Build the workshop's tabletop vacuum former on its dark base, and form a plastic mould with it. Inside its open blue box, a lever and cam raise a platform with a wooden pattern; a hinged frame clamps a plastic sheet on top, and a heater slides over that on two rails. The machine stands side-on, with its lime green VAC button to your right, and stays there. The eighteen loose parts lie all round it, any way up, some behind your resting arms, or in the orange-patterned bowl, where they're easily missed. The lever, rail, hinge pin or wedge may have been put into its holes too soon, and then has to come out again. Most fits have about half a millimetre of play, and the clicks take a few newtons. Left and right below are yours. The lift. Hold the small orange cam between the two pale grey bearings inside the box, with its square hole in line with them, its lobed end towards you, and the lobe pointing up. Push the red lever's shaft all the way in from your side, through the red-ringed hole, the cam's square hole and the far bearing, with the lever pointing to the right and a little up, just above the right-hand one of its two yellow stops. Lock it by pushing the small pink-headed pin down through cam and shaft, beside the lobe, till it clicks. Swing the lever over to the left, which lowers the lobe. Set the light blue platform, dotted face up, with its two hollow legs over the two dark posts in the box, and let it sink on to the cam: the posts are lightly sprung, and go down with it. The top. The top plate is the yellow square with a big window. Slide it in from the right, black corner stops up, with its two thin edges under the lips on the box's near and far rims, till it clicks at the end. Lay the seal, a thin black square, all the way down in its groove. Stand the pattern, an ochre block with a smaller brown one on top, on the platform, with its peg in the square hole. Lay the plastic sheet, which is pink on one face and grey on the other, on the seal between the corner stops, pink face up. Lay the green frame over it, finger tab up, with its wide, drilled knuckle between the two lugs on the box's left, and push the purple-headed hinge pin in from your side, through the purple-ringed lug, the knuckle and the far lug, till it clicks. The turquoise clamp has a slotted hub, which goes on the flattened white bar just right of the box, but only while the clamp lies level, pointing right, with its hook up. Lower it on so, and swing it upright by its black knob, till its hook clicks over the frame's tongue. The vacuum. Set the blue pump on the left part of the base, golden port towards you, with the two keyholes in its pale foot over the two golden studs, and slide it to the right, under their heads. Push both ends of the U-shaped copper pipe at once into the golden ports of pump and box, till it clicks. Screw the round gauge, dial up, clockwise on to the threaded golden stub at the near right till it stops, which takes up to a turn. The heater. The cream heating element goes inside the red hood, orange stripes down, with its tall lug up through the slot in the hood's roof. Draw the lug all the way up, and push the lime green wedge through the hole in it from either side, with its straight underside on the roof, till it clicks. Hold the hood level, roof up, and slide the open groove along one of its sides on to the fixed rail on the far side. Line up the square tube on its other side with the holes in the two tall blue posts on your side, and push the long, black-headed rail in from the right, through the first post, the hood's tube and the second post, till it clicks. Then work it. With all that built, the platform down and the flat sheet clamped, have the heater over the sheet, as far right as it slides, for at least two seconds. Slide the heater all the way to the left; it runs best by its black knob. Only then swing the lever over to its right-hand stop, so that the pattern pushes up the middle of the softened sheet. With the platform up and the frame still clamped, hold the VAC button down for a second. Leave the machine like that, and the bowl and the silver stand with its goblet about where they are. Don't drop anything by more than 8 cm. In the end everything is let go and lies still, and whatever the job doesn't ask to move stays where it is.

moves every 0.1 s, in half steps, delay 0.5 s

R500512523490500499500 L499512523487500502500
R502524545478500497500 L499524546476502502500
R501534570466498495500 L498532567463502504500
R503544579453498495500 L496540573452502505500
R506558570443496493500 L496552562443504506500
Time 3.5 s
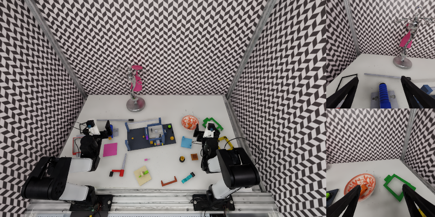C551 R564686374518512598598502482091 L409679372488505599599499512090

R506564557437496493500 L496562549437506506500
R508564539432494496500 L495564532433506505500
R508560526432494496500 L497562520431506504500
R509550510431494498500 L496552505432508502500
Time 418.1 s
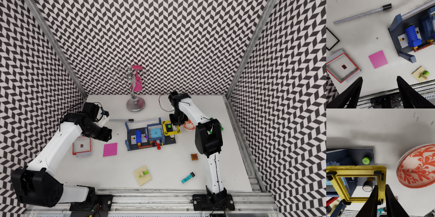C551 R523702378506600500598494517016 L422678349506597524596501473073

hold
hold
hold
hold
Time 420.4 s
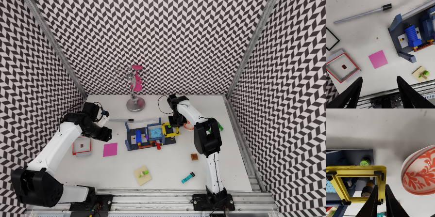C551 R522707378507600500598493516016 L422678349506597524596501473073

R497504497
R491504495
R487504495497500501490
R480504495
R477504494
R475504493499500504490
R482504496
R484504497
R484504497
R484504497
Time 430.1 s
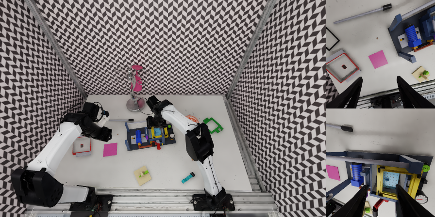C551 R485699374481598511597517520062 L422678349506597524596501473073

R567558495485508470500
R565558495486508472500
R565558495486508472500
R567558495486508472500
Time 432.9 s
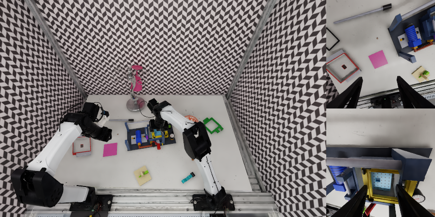C551 R491706372491600503598508517062 L422678349506597524596501473073

R538468513508498503500
R526468511508498503500
R509478510508498503500
R502486507508498501500
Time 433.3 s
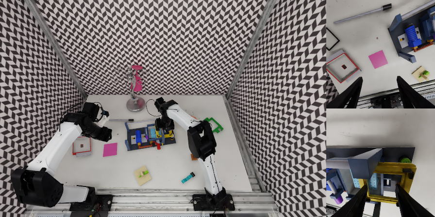C551 R500707373492600502599507514062 L422678349506597524596501473073

R502486507508500501500
R503490510507500498500
R503496510507500498500
R503500510505500498500
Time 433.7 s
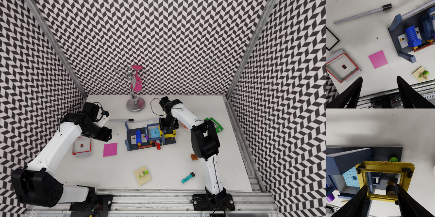C551 R506706374493600502599507515062 L422678349506597524596501473073

R499500508505500498500
R495498509505500498500
R493498508505500498500
R492498510505502498500
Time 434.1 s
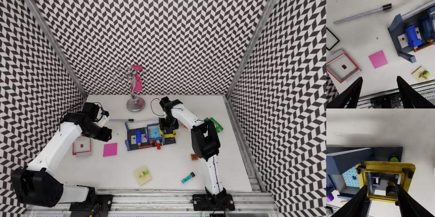C551 R506707374492600502599507515062 L422678349506597524596501473073

R492498510505502498500
R492498510505502498500
R492498510505502498500
R492498510
R493498508
R493500508
R493500508
R494500506
R496500505
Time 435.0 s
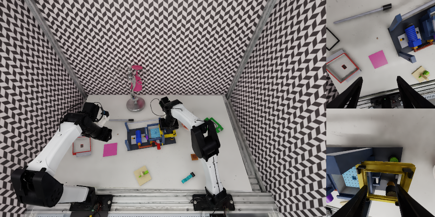C551 R506707374494600503599506516062 L422678349506597524596501473073

R497500503
hold
hold
hold
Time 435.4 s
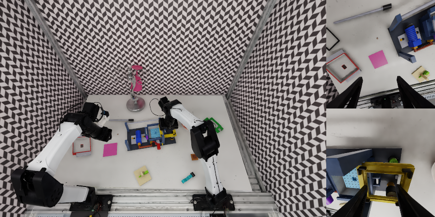C551 R505706375495600504599504515062 L422678349506597524596501473073

hold
R496502501
R491502501
R487502500
R484502499
R479502499
R480500495
R483496494
R486496491
R486496491
R487496489
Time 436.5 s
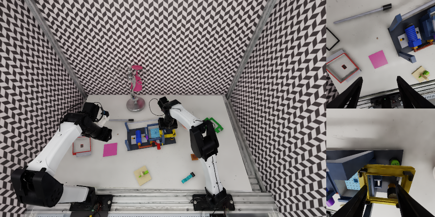C551 R504707375495600505599505515062 L422678349506597524596501473073

R485496488
R485496488
R487496489
R487496487
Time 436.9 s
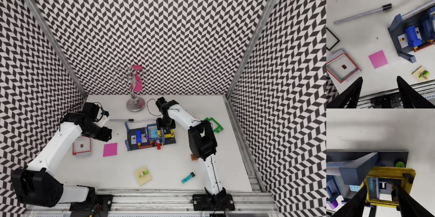C551 R501707376494600506599505515062 L422678349506597524596501473073

R490496486
R488496485
R484496484
R480496485
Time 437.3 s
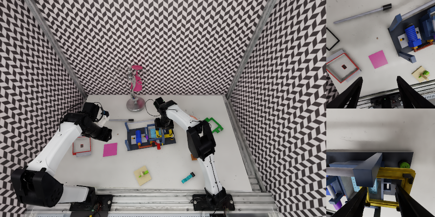C551 R498707376493600506599506515062 L422678349506597524596501473073

R476496483
R474496485
R474496485
R478496484
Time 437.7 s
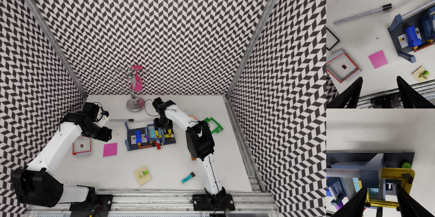C551 R498707376495600507599504514062 L422678349506597524596501473073

R482496483
R482496483
R486496485
R491496484
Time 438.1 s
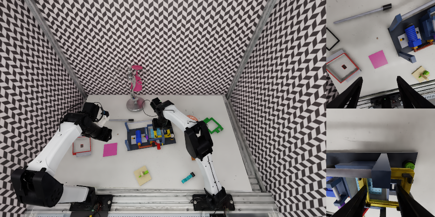C551 R495707375495600507599504515062 L422678349506597524596501473073

R491496484
R486496485495498502500
R486496485495498502500
R487496483495498502500
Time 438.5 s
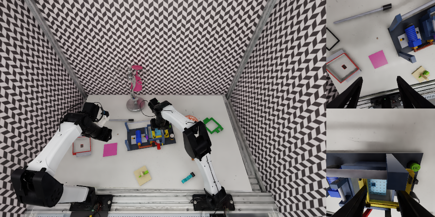C551 R493707375495600507599504515062 L422678349506597524596501473073

R486496485
R486496485
R486496485
R486496485
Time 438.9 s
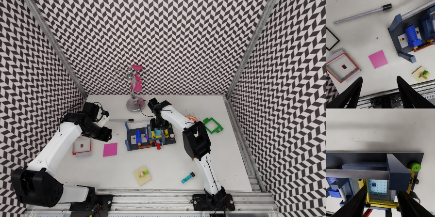C551 R492707375495600507599504515062 L422678349506597524596501473073

R486496485
R486496485
R488496485
R488496485
R488496485
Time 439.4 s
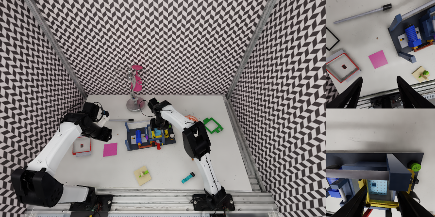C551 R492707375495600507599504515062 L422678349506597524596501473072

R490496486
R490496486
R489496488
R490496486
R489496488
R489496488496498505500
R489496488496498505500
R490496486496498505500
R490498486
R489496488496498505500
R501498490497498503500
R513498492496500501500
R526474492
R539448490
R536448493
R534450493
R534452493
R533456496
R538462511507502498500
R542464525512502496500
R540470526514502496500
R535484522510502495500
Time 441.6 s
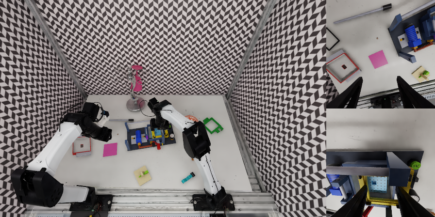C551 R492706373495600503599505515062 L422678349506597524596501473072

R526500517506502494500
R513514506503500492500
R504516501
R500514500
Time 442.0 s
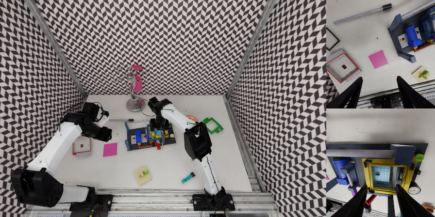C551 R492702370492600501598508516062 L422678349506597524596501473072

R497510501
R497510501
R497508501
R497506501
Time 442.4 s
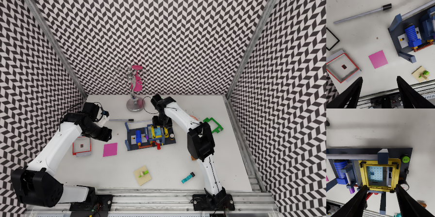C551 R496699373494600505599506515062 L422678349506597524596501473072

R498506499
R498506499
R498506499
R498506499
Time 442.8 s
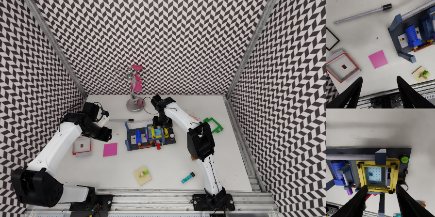C551 R497700373495600505599505515062 L422678349506597524596501473072

R498506499
R498506499
R498504499
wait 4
R514508503
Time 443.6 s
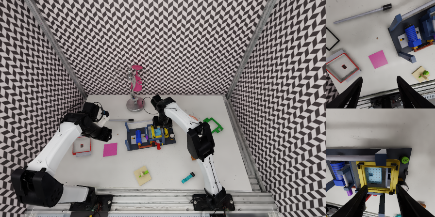C551 R497700373495600505599504515062 L422678349506597524596501473072

R525514507
R535520508
R529508508
R518502510505498504500
R506500508507498504500
R502500505507498504500
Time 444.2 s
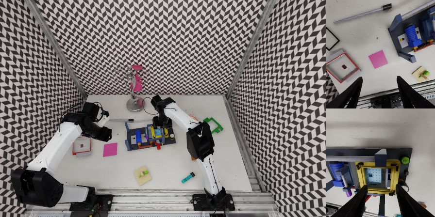C551 R497702373495600505599504515062 L422678349506597524596501473072

R501498504505498504500
R495490502505498504500
R489486501505496504500
R487486500505498504500
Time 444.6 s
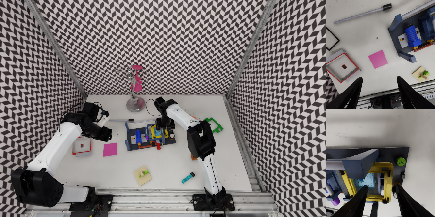C551 R501707374497600503599503514062 L422678349506597524596501473072

R487486500
R488486498
R492486499
R494486500
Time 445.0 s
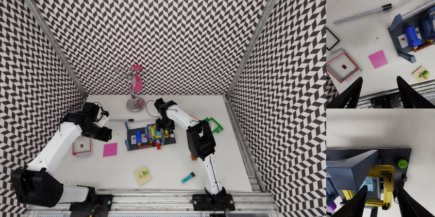C551 R501709374496600503599503514062 L422678349506597524596501473072

R496486501
R496486501
R496486501
R497486501
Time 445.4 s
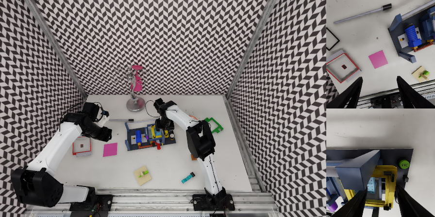C551 R500709374496600504599503515062 L422678349506597524596501473072

R498486499
R498488499
R498488499
R500490500
R500494500
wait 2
R501504498
R503504499
R503504499
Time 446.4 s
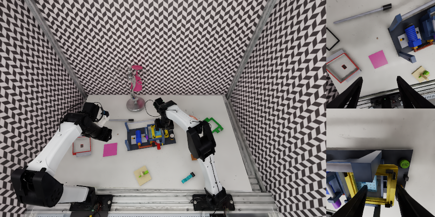C551 R499707374495600506599504515062 L422678349506597524596501473072

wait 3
R496502499
R492500499
R488500498
R484500499
R482500498
R481500500
R477500499
R475502500497498501500
R471502499
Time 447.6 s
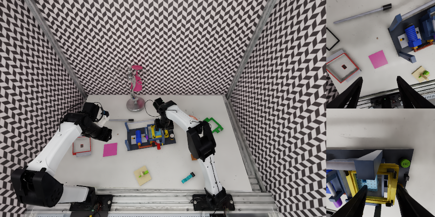C551 R499707374495600506599505515062 L422678349506597524596501473072

R471508499
R475516498
R480522497
R484524499495500496500
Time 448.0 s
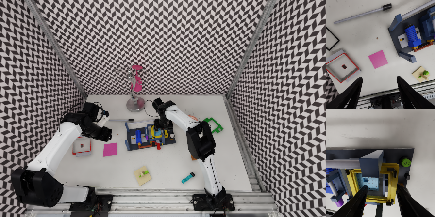C551 R498706374495600506599504514062 L422678349506597524596501473072

R484524497495500496500
R484522497
R485520499
R483520500494500498500
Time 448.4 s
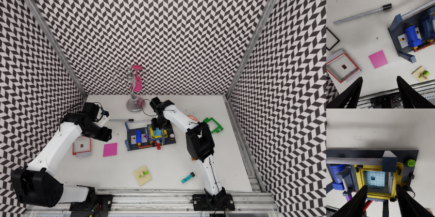C551 R494704374493599508599506516062 L422678349506597524596501473072

R484522499494500500500
R488522498
R492522499
R494522500
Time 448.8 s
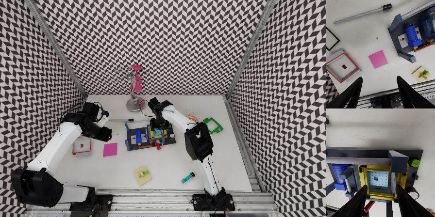C551 R492704373492599508598506516062 L422678349506597524596501473072

R494522500
R496524501
R496522501
R496520499
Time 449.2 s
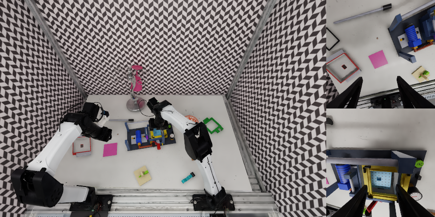C551 R490704373491599507598508516062 L422678349506597524596501473072

R499512497
hold
hold
hold
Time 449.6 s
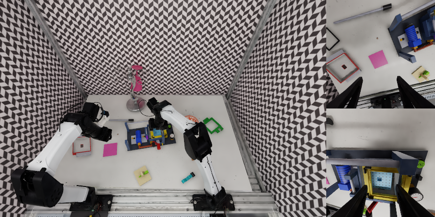C551 R490704373491599507598508516062 L422678349506597524596501473072

hold
R502492501
R506484502
R506478502
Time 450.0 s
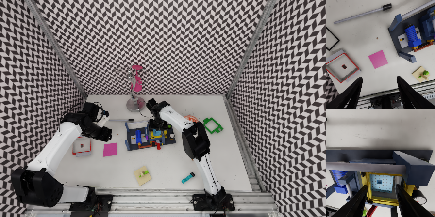C551 R489707373492600505598507516062 L422678349506597524596501473072

R506476500
R519482500
R531490502502500501500
R540492505
R546488507
R546476514508498503500
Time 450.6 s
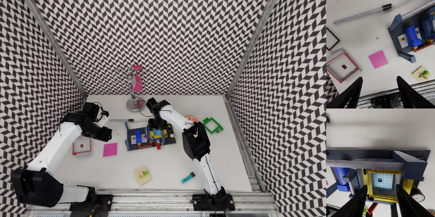C551 R489705373492600505598507516062 L422678349506597524596501473072

R548476514508498503500
R550478513508498501500
R552478514508498501500
R541476510508498501500
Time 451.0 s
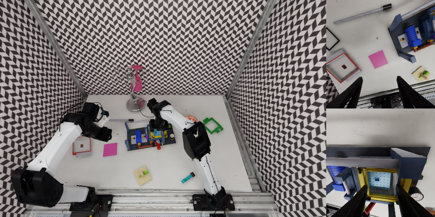C551 R492706372493600502599507516062 L422678349506597524596501473072

R529484508507498498500
R519492506508500496500
R515494505508500496500
R515498505508500496500
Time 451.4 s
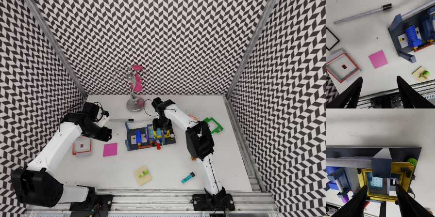C551 R496706373492600502598508515062 L422678349506597524596501473072

R514500507508500496500
R514502509508500496500
R510500508508502496500
R508500507508502496500
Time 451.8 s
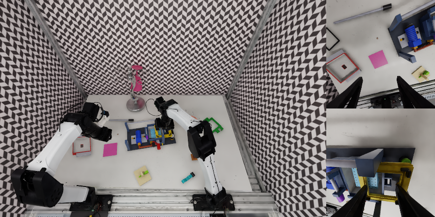C551 R499706373492600502598508515062 L422678349506597524596501473072

R504500508508502496500
R502500507508500496500
R502500507508500496500
R502500507508500496500
R502500507508500496500
R502500507508500496500
R502500507505500498500
R502502505
R502502505
R502502505
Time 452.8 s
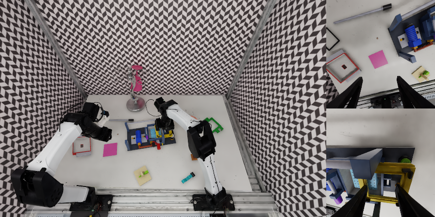C551 R499707373493600502599507515062 L422678349506597524596501473072

R503502503
R503502503
R504502501
R504500501
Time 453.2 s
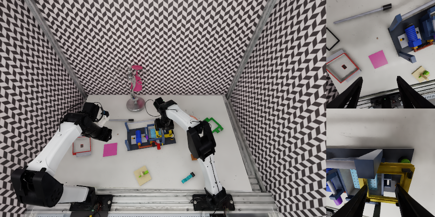C551 R499707374494600504599505516062 L422678349506597524596501473072

R504502501
R504502501
R504500501
hold
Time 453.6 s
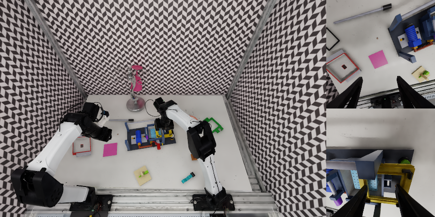C551 R499707374494600505599505516062 L422678349506597524596501473072

hold
R498502499
R494502500
R490502499
R485500499
R482500498
R478502497
R473502497
R470502496
R466502495496500505500
R467500493496498505500
R465498492496498507500
R461498491495498509500
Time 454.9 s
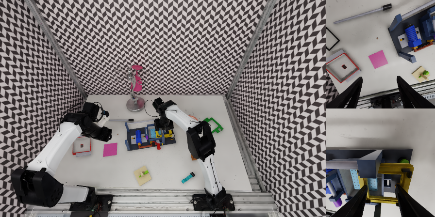C551 R499706374496600506599503515062 L422678349506597524596501473072

R457498490495498509500
R453498490494496511500
R451498489494496513500
R449498489493496514500
